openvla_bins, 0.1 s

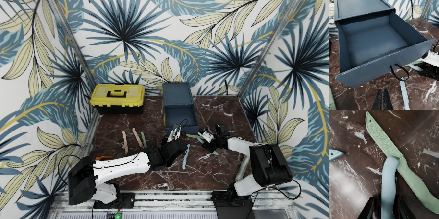R 261 226 956, -36 27 89, 70 -55 45, 34. L 58 144 768, 29 -34 90, 94 28 -19, 4. Camera 902, 1 -62 -78

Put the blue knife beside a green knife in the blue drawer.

126 126 127 131 124 129 67 128 128 128 128 128 128 11
